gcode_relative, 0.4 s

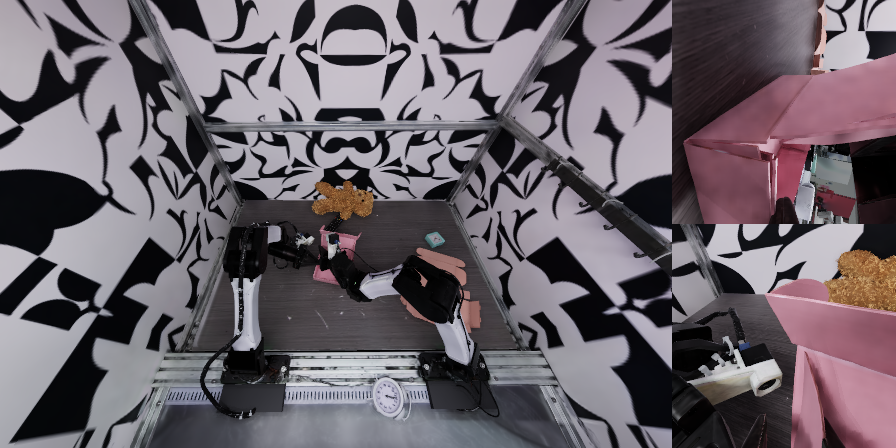R 392 104 105, 87 45 -22, 41 -89 -18, 29. L 353 134 48, -19 -93 -30, -5 -30 95, 0. Camera -48 65 802, 62 -1 -78, -1 -100 0

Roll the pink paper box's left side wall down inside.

T1 G91 G1 X0.0 Y-0.5 Z-0.1 A0.0 B0.0 C0.0 S27.6
T2 G91 G1 X0.0 Y0.0 Z0.0 A0.0 B0.0 C-0.3 S0.0
